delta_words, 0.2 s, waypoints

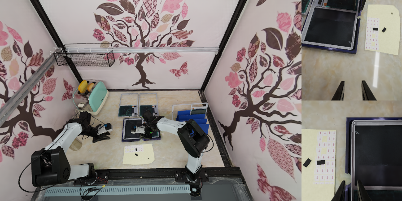R -78 833 366, -56 83 -6, -8 1 100, 19. L -291 779 344, 59 80 11, 20 -1 -98, 26. Camera 892, -1 77 64, 100 1 0

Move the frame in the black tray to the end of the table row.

R left 1 down 13 away 2 tipaway 1 tipleft 1 close 1 L tipaway 0 open 1
